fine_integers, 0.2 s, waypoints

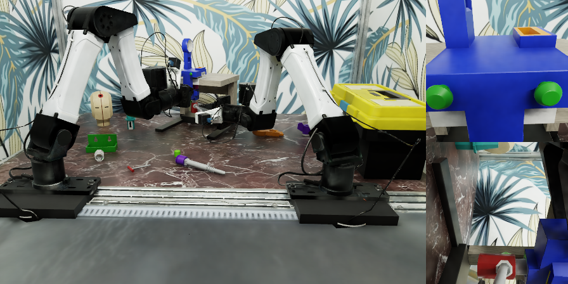R 454 5 86, 52 85 -2, 0 2 100, 22. L 458 56 148, 92 -39 2, -39 -92 0, 26. Camera -658 -73 354, 95 4 -32, 4 -100 0
45393,461,8641,5358,19317,18832,2158,45814,5580,14784,19749,-4044,20202,2597

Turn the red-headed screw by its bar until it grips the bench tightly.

44589,1034,8718,5391,19137,18850,2200,45840,5483,14405,19926,-4080,20021,0
